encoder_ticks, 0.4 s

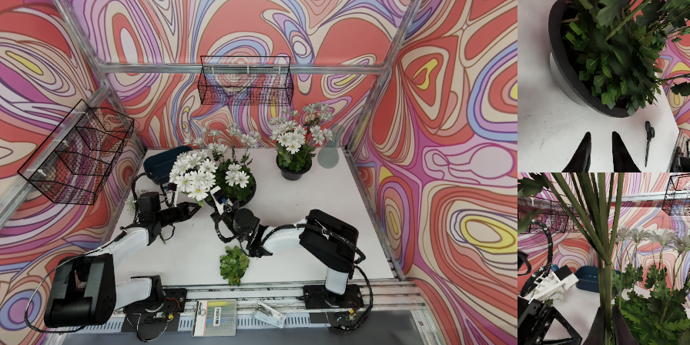R joints 65 103 49 62 24 -8, 281 111 236, 77 63 12, 62 -78 9, 5. L joints 1 70 25 8 44 -22, 303 193 111, 58 -69 -43, -27 -67 69, 22. Camera -145 -34 857, 64 -2 -77, -2 -100 1
2783,3223,2604,2755,2324,1955,5,2058,2841,2328,2140,2549,1803,22

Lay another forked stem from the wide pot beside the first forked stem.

2741,3117,2557,2643,2128,2019,3,2040,2705,2267,2247,2612,1903,22
